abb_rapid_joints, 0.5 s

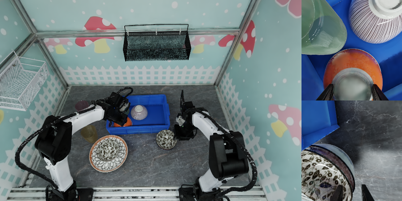R joints 8 92 60 -56 -17 8, 266 -217 77, -1 30 -96, 0 -96 -30, 27. L joints -28 109 78 -35 0 1, 393 102 74, 35 -17 -92, -46 -89 -1, 51. Camera -127 -69 884, 64 0 -77, -1 -100 0
T_ROB_R: MoveAbsJ [7.8,91.7,59.9,-56.1,-17.1,8.0], vmax, fine, tool0;
T_ROB_R: g_MoveTo 27.5;
T_ROB_L: MoveAbsJ [-27.9,109.1,77.6,-34.5,-0.3,0.8], vmax, fine, tool0;
T_ROB_L: g_MoveTo 51.1;

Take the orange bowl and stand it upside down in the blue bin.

T_ROB_R: MoveAbsJ [7.8,91.7,59.9,-56.1,-17.0,8.0], vmax, fine, tool0;
T_ROB_R: g_MoveTo 0.0;
T_ROB_L: MoveAbsJ [-27.9,109.2,77.6,-34.3,-0.3,0.8], vmax, fine, tool0;
T_ROB_L: g_MoveTo 69.0;
